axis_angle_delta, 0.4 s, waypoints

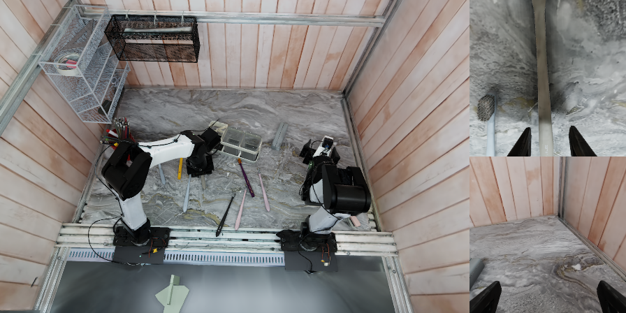R 349 -374 108, 93 -34 -15, -35 -94 -2, 94. L 253 101 24, 2 -2 -100, 22 -98 3, 36. Camera -198 -47 961, 50 2 -87, 3 -100 0

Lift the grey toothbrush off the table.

left position: -0.3 0.4 -1.4; rotation: 0.61 0.60 0.52 1.8
